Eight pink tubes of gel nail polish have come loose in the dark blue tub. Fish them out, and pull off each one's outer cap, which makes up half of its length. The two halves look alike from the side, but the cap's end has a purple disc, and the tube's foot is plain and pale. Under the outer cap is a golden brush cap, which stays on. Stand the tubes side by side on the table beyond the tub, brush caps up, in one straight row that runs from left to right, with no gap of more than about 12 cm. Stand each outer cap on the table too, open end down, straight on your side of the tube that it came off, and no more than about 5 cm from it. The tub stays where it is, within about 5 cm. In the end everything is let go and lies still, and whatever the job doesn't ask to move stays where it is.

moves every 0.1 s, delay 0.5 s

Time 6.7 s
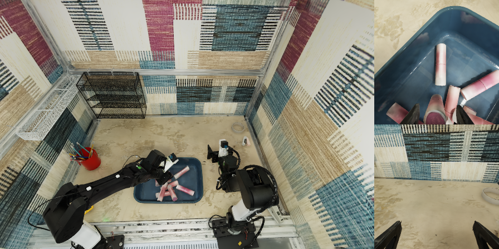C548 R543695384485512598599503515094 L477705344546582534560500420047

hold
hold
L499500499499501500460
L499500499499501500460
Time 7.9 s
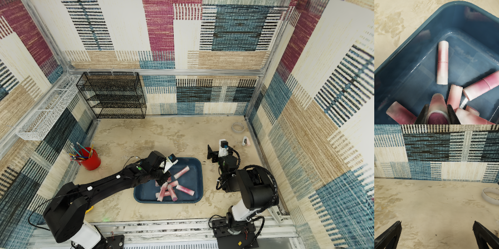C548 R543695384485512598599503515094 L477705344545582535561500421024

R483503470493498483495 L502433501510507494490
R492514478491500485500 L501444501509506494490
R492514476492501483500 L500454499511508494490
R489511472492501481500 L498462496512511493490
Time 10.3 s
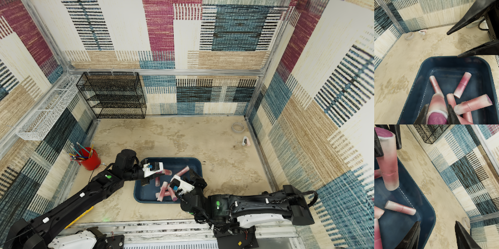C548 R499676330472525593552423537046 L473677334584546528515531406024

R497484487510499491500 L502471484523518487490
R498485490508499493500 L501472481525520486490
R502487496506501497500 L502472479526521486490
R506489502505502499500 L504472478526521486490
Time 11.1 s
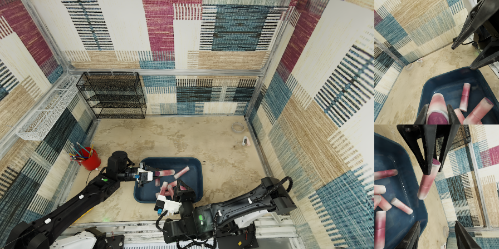C548 R490672317468522592528409531046 L472671329597523511497554416024

R502493500 L504488487514510493490
R501496500 L504490487513510494490
R500497500 L504491489511508495490
R500498500 L503493490509506496490
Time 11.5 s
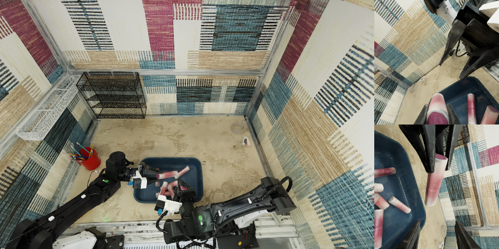C548 R491671318469520593527408529046 L474667324599512498491568427024

R500498500 L503494492506504497490
L502495494505503498490
L502495495504503498490
L502496496503502498490
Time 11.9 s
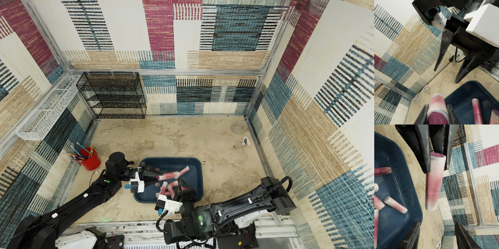C548 R491669318470518594528408527046 L474665322599507492489575435024

L502496496503502498490
L501497497
L500497498
hold
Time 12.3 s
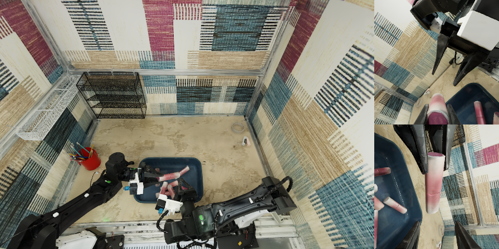C548 R492669318469518594529408527046 L475665321599506490489577437024

hold
hold
hold
L505499493
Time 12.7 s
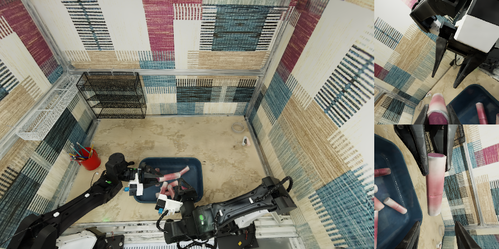C548 R491669318469518594529408527046 L475664320599505488489579440024

L510498487
L509498488
L507494490
L506494494502496500490
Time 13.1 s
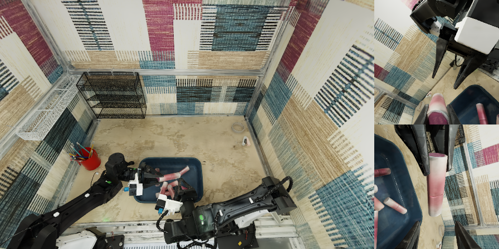C548 R491669318469518594529408527046 L475664320599504488489579439024

L507495493502497500490
L506495494501497500490
L505497496500496500490
L504498497500496500490
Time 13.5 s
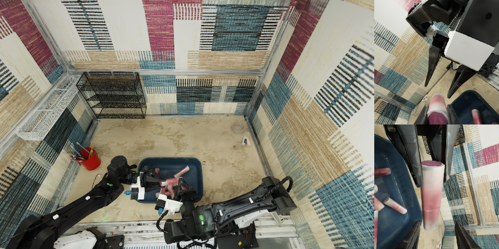C548 R491669318469518594529408527046 L478664316599505485487578439024

L504497497501496500490
L505496497501497500490
L503496498501497500490
L502497500501497500490
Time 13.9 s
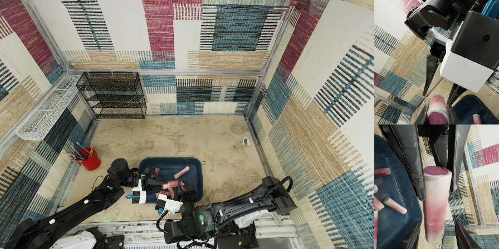C548 R491669318469518594529408527046 L480663312599505485487578439024

L500497502501497500490
L499498502501497500490
L499498502
L499498502
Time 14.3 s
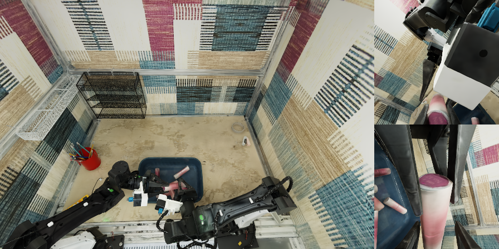C548 R491669318469518594529408527046 L482663310599505485487578439024

L499498501
L500500501
hold
hold
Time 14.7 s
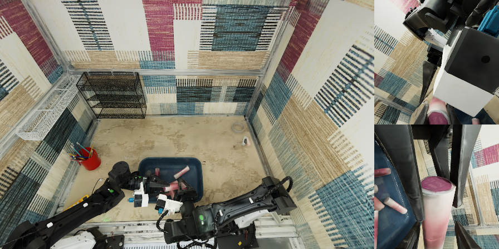C548 R491669318469518593529408527046 L482663310599505486488579439024

hold
hold
R500500500500500500460
R500500500500500500460
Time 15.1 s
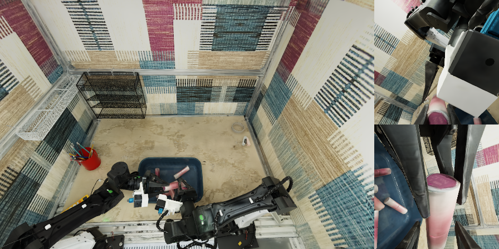C548 R491669318469518593529408527046 L482662310599505488489579440024

R500500500500500500475
R500500500501501500476
R500500500501501500476
R500500500501501500476
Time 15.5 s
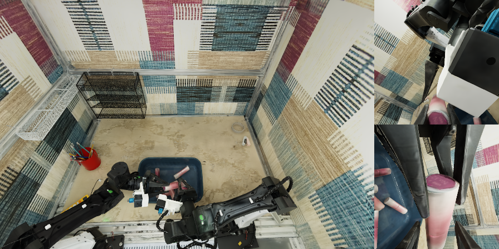C548 R491669318469518593529408527026 L482662310599505488489579440024

hold
hold
R505502503 L495498498
R511504505501502499490 L490496495
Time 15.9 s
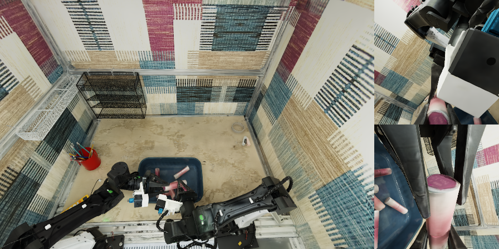C548 R491669318469518593529408528024 L482662310599505488489579440024

R517507508 L484493492
R523510511500503498490 L481491490500500500490
R528512514501504496490 L480491491
R531509516504505493490 L482491493
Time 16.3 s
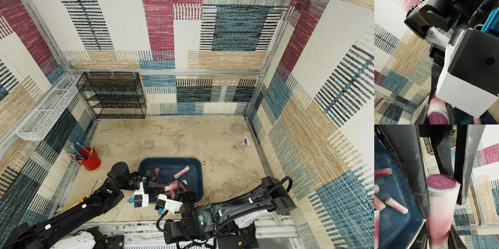C548 R491669318469518593529409528024 L482662310599505488489579440024

R537508519507506491490 L481489495502501498490
R538506520509507491490 L480487497503501498490
R523503511505504496490 L486493498
R515505508504502497490 L489498500
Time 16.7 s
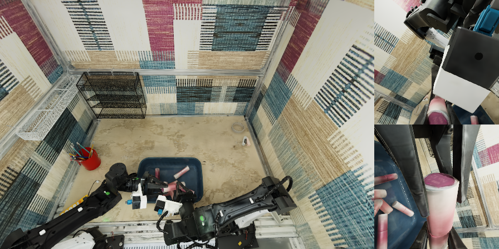C548 R489670316465522591535413535024 L480662309599507489488577438024

R514506508503502497490 L490497501
R514506508502502498490 L489494501
R509503506 L491493500
R507503504 L494492500
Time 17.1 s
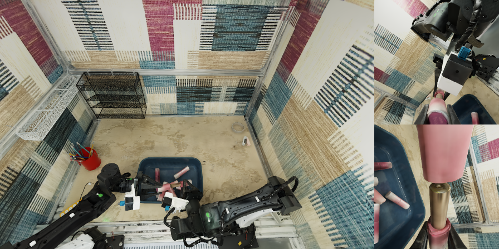C548 R497672320470520593530409530024 L474659308599505490490579440024

R505503503 L497492500
R505503503 L498492500
R505503503 L498492501
R505503503 L498492502
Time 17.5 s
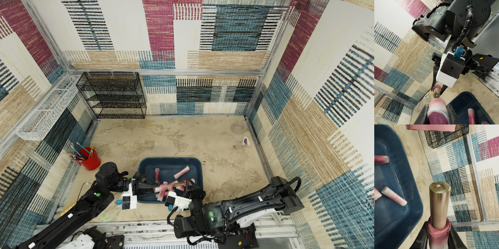C548 R500673321471520594529409529024 L472660309599506490489578438024

R504503503 L498492502
R503501502 L499493501
L499496500
hold
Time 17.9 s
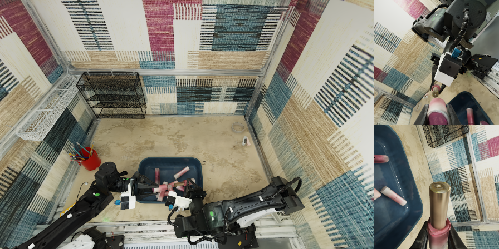C548 R501673321471520594529409529024 L471660308599506489488578438024

hold
hold
hold
hold
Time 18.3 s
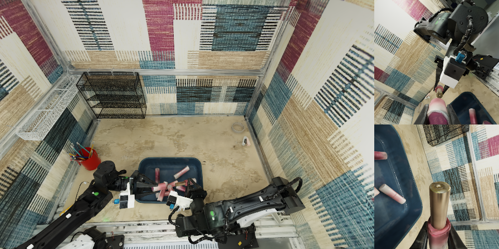C548 R502674322472520594528408527024 L471658309599505489489579439024

R501501507497499503490 L496503507495494501490
R502502514494498505490 L491507514490487501490
R502503525487496509490 L487511521485482502490
R494503530482492512490 L486517524481479503490
R488504532480488512490 L486521526479477503490
R482505530480483512490 L486524526477476504490
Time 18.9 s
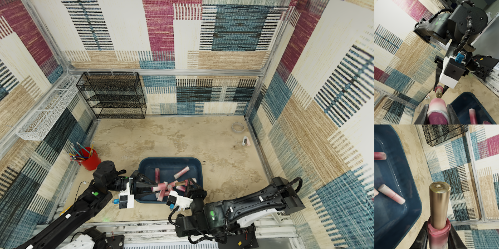C548 R502674323473519594529408527024 L471658309599505489489579439024

R478506526480480513490 L485525526477476504490
R476506523481477514490 L484525527476476504490
R474504522482476515490 L483527528476475504490
R472499522483475517490 L483527528476475503490
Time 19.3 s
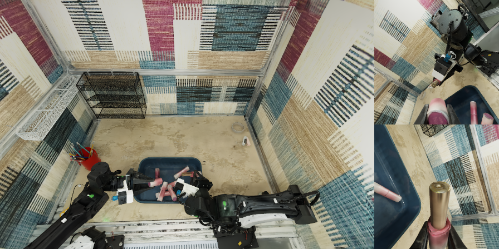C548 R510675335477528593541416535024 L467658315600506506500572430024

R470495525483474519490 L483525527477475503490
R468488529485473521490 L482524528478474503490
R467486532487472523490 L482521527479475503490
R465484532489472524490 L482517526481476503490
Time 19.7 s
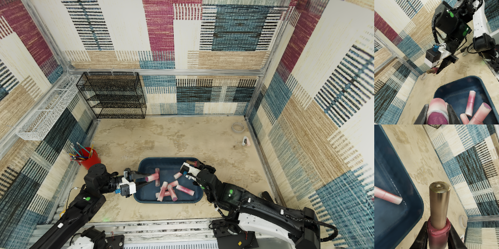C548 R513679348471543586547429552024 L462662322596513526514558420024

R466482524493474521490 L485511521485481502490
R467482524494475521490 L486512521486481502490
R469482528495475522490 L486515521485481502490
R472484529496478520490 L488514519487483502490
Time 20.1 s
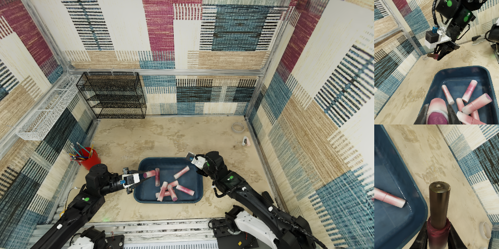C548 R514685360458556572550448569024 L458669328587524543531542414024

R474487531496478520490 L487513519487482502490
R472488530497478521490 L487512519487482502490
R473487531497479521490 L488511518488483501490
R476491532497480521490 L489511518488483501490
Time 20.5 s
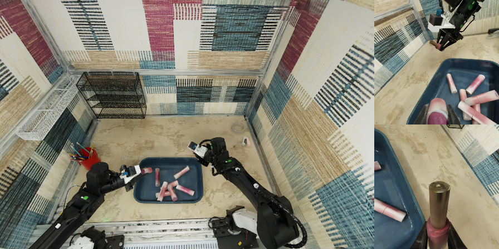C548 R511687371441556557546466582024 L454671334578533554545531416024

R475492531497480522490 L489512518487483502490
R476493530498481522490 L490511517488484502490
R477497529498481522490 L489510517488484502490
R477500528497482523490 L489512516488483502490
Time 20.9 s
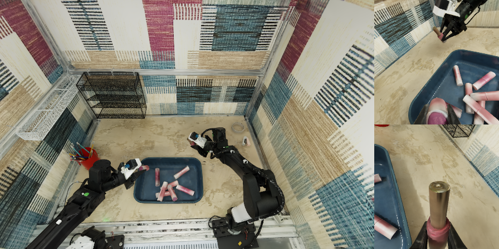C548 R507690383427551545541479589024 L450674339567542561557523421024

R477502528497482523490 L489512516488484502490
R477509521497484522490 L489512516488483502490
R476515515497485520490 L488513516487483502490
R477518510498486518490 L488512515488483502490
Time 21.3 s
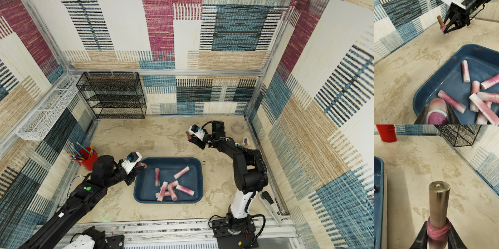C548 R503694395416542535533489594024 L446676343557550565568515428024

R477521505499488516490 L487513516487482502490
R478523500501489513490 L486515517486481502490
R479516495502489511490 L488513515488483502490
R482515493502490509490 L487514515487482503490
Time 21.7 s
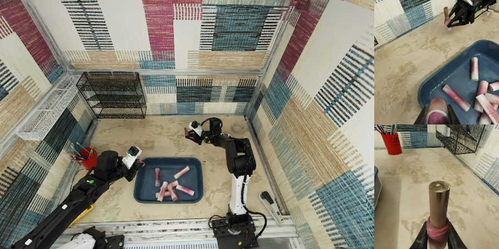C548 R499702405408529526526498596024 L443679348546560566578509438024

R485513494502491507490 L486514514487482503490
R488511495502491506490 L487513513489484503490
R489511494501492505490 L486514512489484503490
R490510492501491505490 L487514510489485503490
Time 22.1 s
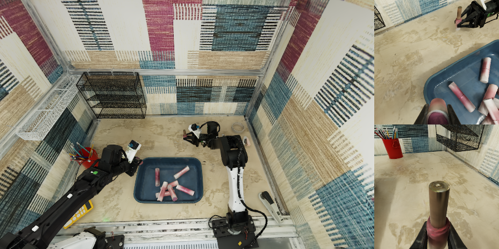C548 R495713409405521523524502597024 L440681353535569564586503450024

R490509491500492505490 L488513510490485503490
R491507491500492504490 L489511508492488503490
R491503491500492504490 L491511503494491503490
R491501491500492504490 L493508502497494502490
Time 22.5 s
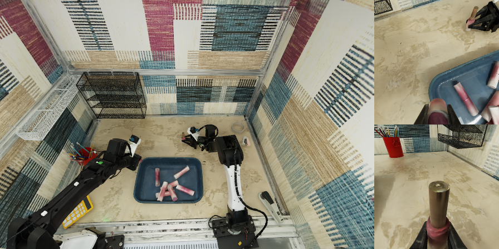C548 R494718409404518522523501597024 L438683357525576560592500461024

R491502490499492503540 L494507502498496502490
R491503490499492503540 L495506502499497502490
R491503490498492503536 L496506503499497502490
R492503490498492503506 L497506503499497502490
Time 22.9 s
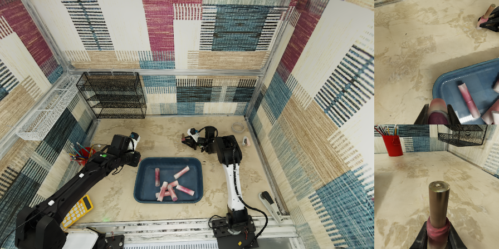C548 R494720410404517522523500597024 L436684359518581556596499471024

R495503492498494502500 L497505503
R498501495499497501500 L498504502
hold
hold
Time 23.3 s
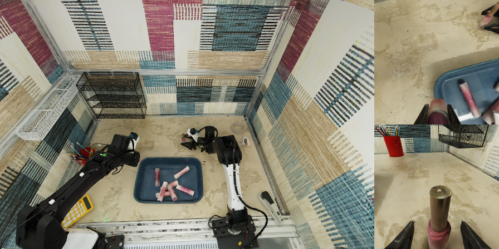C548 R493720409403515520520500598065 L436685359517582555596499472024

R501498503
R503496505
R504494507
R505494507
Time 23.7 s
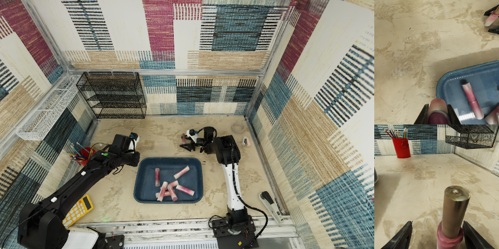C548 R491720407402514515515501599067 L435686359514583554597500474024

R505495506
R505497504
R504498503
R504498503
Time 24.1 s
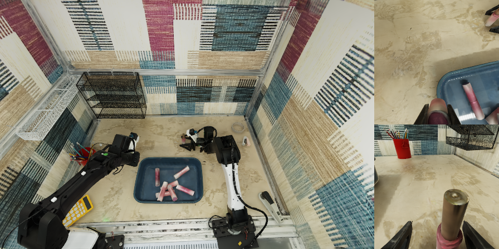C548 R491719408402513515515500599067 L435686359514583555597500475024

R504497504
R504497504
R504497503
R504497503
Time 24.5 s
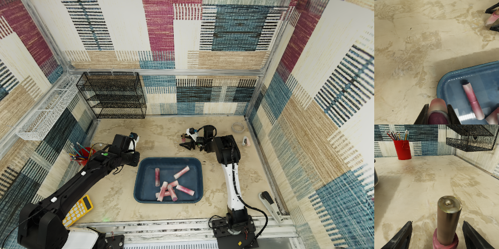C548 R491719408402513514514502599067 L435686359514583555597500475024

R503497502
R501496502
R500496501
R499496501
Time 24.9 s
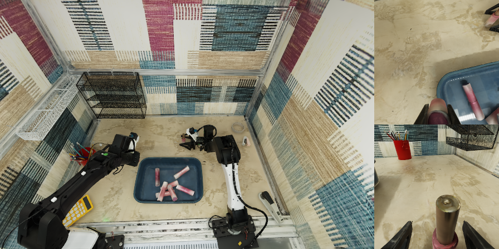C548 R491719408402514514514503599067 L435686359514582555597500475024

R499496501
R500496501
R500496501
R500496501
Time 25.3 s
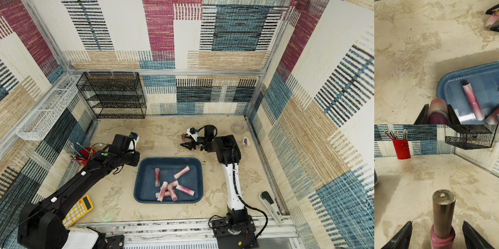C548 R492719409402514514515503599067 L435686359514582555597500475024

R500496501
R500497501
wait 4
R513495499 L511500506500501500490
R526489499 L522500512
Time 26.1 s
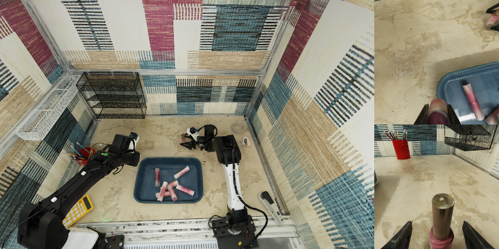C548 R492718409402514515515502599067 L435686359514582555597500475024

R530476498 L532499519503502498490
R528468494500499499500 L538496522507502497490
R520465490 L537494524509501496490
R511477488497497499500 L527491521509500497490
R507480485497497498500 L528490523509499496490
R506479485497497497500 L530490524509499497490
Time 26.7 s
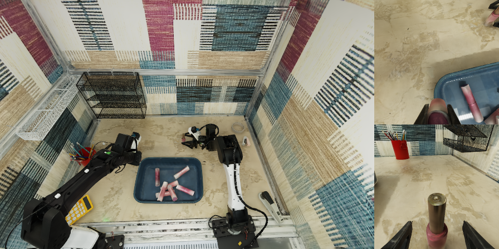C548 R498714411403514518518499598067 L440688362516583553596500473024

R507471485498498497500 L537491526509500497490
R507474488499499497500 L530492521507500497490
R512475484502500495500 L529492521505500498490
R515480477503501493500 L529491522504500499490
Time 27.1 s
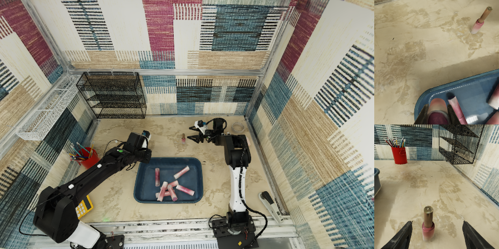C548 R503701411403515519518494598067 L449689367519580557595498470024

R519481471505502491500 L536491525504500499490
R516489474503502493500 L529496517
R517498470503502491477 L528499515501500500490
R518507466503502490477 L529499517501500501490
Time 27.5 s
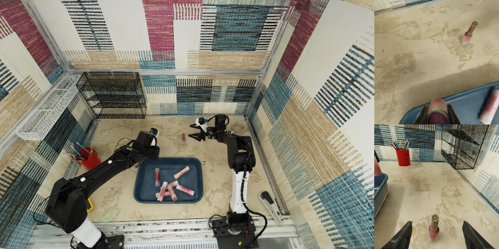C548 R505691407403518518517491598067 L459689372522577560595498468024

R521510460504503488487 L535497521
R516508469503502491500 L526500513
R517506469505502491500 L525503511499501502490
R518509467505502490500 L525505512
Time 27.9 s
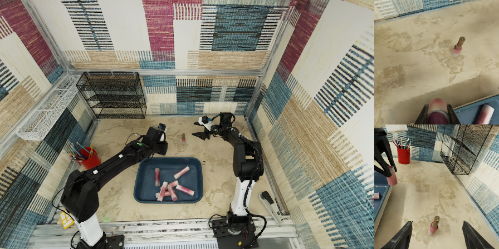C548 R511680400405523523519478596057 L470688379524575562594497467024

R522511459505503488500 L533504519500501502490
R516509470503502491500 L525505511
R514508471503501492500 L521515509498501503490
R515511471503501492500 L519522512498500503490
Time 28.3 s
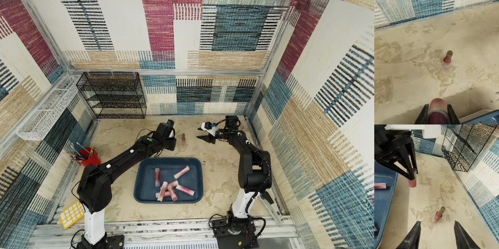C548 R516677391409530529519468593044 L480688385526573563594497465024

R517513466502502491500 L523525519
R515509469502502492500 L519536517496500504490
R512508474502501493500 L513542512493500505490
R509512480499501495500 L507537508492500505490
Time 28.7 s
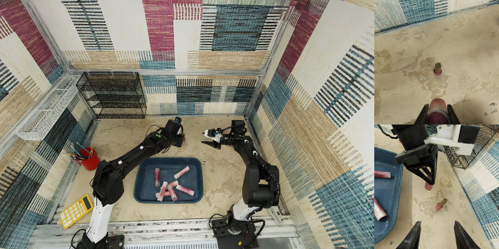C548 R522675381413535535518456588044 L490689391527573563593498463024

R505516486496500497500 L504538506492500505490
R502516491494500499500 L502539505491500505490
R500515495493500501500 L500539503492500505490
R500514495493500501500 L498540500493500504490
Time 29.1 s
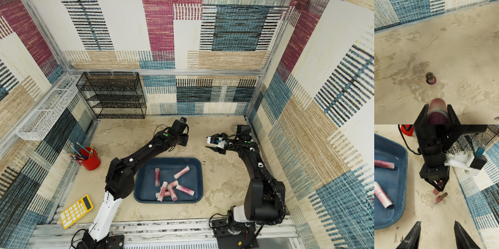C548 R527673372418540541516446583044 L496698398526574562593498463024

R500513495493500501500 L496535496494500503490
R500513496493500501500 L496527497497500502490
R500512497494500501500 L497519499
R500509498496500501500 L498512500
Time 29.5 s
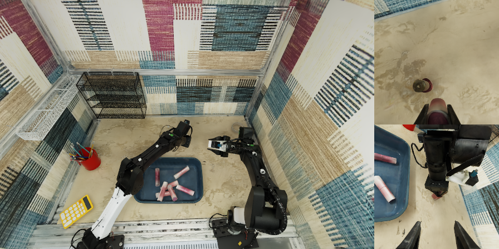C548 R528674370420542543514444582044 L499709402524578558593499462024

R500507500497500501500 L499503502500499500514
R500504501 L498504500499499500514
L497504500499499501512
L497505500
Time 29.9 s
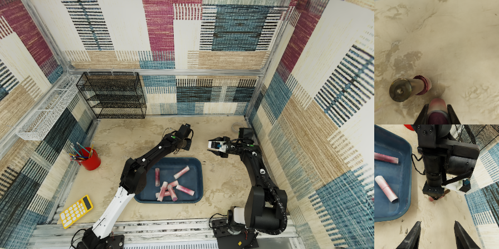C548 R528675369420543541514446583044 L499718400522582554592501462024

L497504500
L498504500
L496490496499500501500
L495476492499502501500
